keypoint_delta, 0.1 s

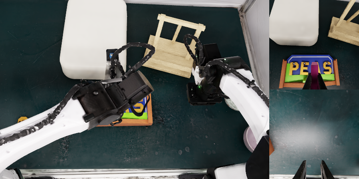R 261 754 275, 0 100 0, 100 0 4, 26. L -8 650 285, 4 76 65, 100 -8 2, 11. Camera 860, 6 92 38, 100 -7 0

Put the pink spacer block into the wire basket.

R500500500504500500495500500 L453456501472498505494493504
